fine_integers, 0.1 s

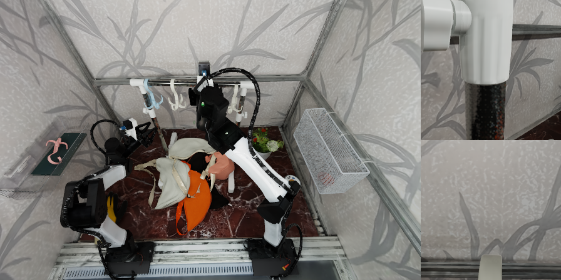R 416 -40 587, 98 1 18, 1 -100 0, 12. L 462 224 319, 74 -65 19, -66 -75 3, 50. Camera -116 -52 897, 65 0 -76, -2 -100 -1
41631,-3977,58650,-20106,-164,-24074,1185,46167,22422,31923,16065,-5722,19198,4961

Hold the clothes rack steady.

41924,-3724,58165,-20249,-243,-24010,0,47359,21995,32233,16155,-5717,19527,4974
